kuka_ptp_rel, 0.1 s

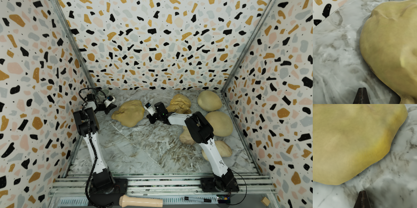R joints 37 140 95 5 -15 -4, 464 105 13, 43 66 -62, 78 -61 -11, 0. L joints 22 150 116 -34 57 72, 560 371 20, 49 -71 -50, -85 -51 -11, 0. Camera -127 62 878, 64 -2 -77, -1 -100 2

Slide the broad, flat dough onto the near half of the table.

L: PTP_REL {A1 0.01, A2 -0.10, A3 -0.11, A4 0.09, A5 -0.02, A6 -0.05}
